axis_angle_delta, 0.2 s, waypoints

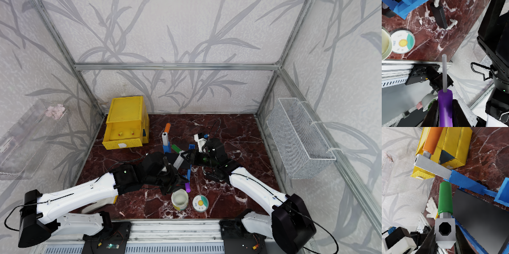R 276 -41 213, 41 82 -40, 30 -54 -79, 22. L 137 -44 234, 9 -78 -62, 55 -48 69, 16. Camera -119 -61 903, 63 -1 -77, -1 -100 1

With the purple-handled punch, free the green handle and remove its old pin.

right position: -3.0 0.6 0.1; rotation: 0.67 -0.04 0.74 14.2; gripper: 1.2
left position: -3.2 2.1 0.2; rotation: -0.31 0.67 -0.67 14.9; gripper: 0.0
